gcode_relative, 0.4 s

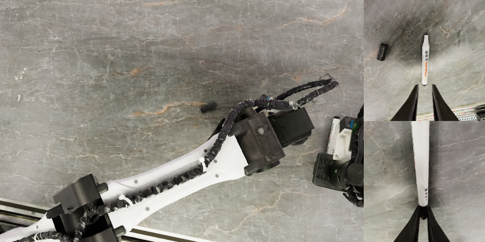R 282 -318 14, 5 -8 -100, -3 -100 8, 13. L 285 -91 57, 1 0 -100, -40 -92 0, 24. Camera 233 9 748, 13 2 -99, 20 -98 1

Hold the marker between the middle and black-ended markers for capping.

T1 G91 G1 X1.6 Y-2.2 Z0.2 A-0.5 B-0.5 C-0.8 S0.0
T2 G91 G1 X0.6 Y-0.2 Z0.1 A-0.1 B-0.2 C-0.2 S23.7
